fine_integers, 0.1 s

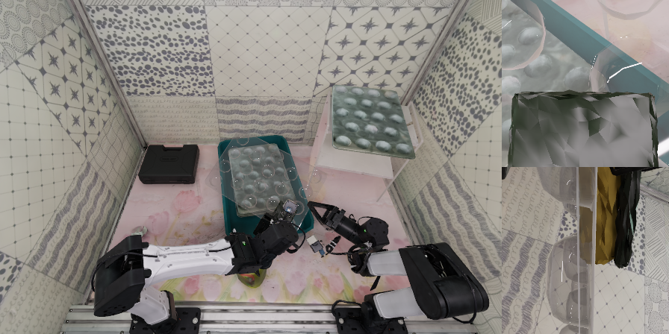R 284 -139 205, 57 81 12, -38 13 92, 3. L 240 -39 194, 80 -36 -49, -50 -85 -18, 51. Camera -119 55 884, 64 0 -77, 0 -100 0
28442,-13899,20508,1892,17008,16850,342,23951,-3851,19367,24909,-8188,15273,5097

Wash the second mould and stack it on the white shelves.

28007,-13782,21430,1335,16618,16974,0,26885,-5524,20873,24771,-7897,15181,4659
